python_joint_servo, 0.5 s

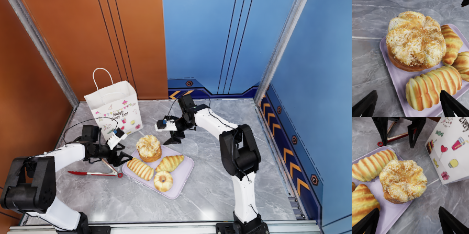R joints 25 118 94 -41 -44 -76, 383 -2 142, 0 76 -65, 93 24 27, 85. L joints -1 92 47 -19 44 36, 327 178 82, 30 -70 -65, -80 -56 23, 84. Camera -141 -59 863, 66 0 -75, -2 -100 -1
right.servo_j([0.432, 2.056, 1.635, -0.709, -0.776, -1.334])
right.gripper.move(0.085)
left.servo_j([-0.020, 1.601, 0.816, -0.323, 0.765, 0.635])
left.gripper.move(0.084)

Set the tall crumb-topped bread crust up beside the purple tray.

right.servo_j([0.398, 2.187, 1.599, -0.611, -0.889, -1.487])
right.gripper.move(0.084)
left.servo_j([-0.049, 1.657, 0.763, -0.186, 0.834, 0.634])
